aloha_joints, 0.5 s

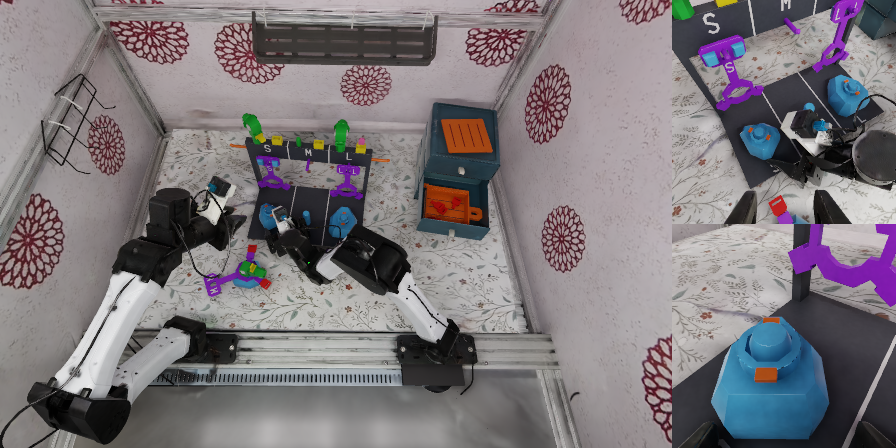R joints 57 134 64 47 22 11, 357 123 25, 79 51 -35, 54 -84 -2, 80. L joints -14 50 51 -39 17 12, 257 190 258, 67 -47 -58, -57 -82 0, 37. Camera -150 -33 972, 48 -1 -88, 0 -100 2
[-0.253, 0.877, 0.895, -0.685, 0.289, 0.208, 0.39, 0.987, 2.338, 1.112, 0.828, 0.390, 0.193, 0.85]

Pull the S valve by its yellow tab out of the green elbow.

[-0.253, 0.877, 0.895, -0.683, 0.289, 0.208, 0.39, 0.963, 1.961, 1.128, 0.389, 0.337, 0.161, 0.69]
